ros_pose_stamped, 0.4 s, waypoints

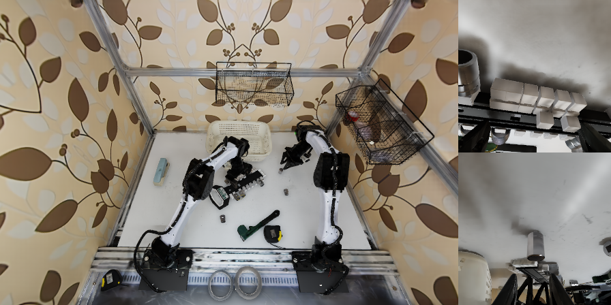R 437 -232 64, -13 44 -89, -96 -26 1, 31. L 363 -5 33, -22 -22 -95, 74 -67 -2, 89. Camera -137 43 890, 62 2 -78, 1 -100 -1
right_pose: {position: {x: 0.4372, y: -0.2323, z: 0.0644}, orientation: {x: -0.772, y: 0.591, z: 0.188, w: 0.139}}
right_gripper: {position: 0.0309}
left_pose: {position: {x: 0.3626, y: -0.0050, z: 0.0332}, orientation: {x: 0.902, y: 0.402, z: -0.148, w: 0.054}}
left_gripper: {position: 0.0888}

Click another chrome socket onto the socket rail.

right_pose: {position: {x: 0.4362, y: -0.2308, z: 0.0646}, orientation: {x: -0.774, y: 0.588, z: 0.188, w: 0.138}}
right_gripper: {position: 0.0300}
left_pose: {position: {x: 0.3557, y: -0.0090, z: 0.0162}, orientation: {x: 0.904, y: 0.395, z: -0.156, w: 0.043}}
left_gripper: {position: 0.0898}
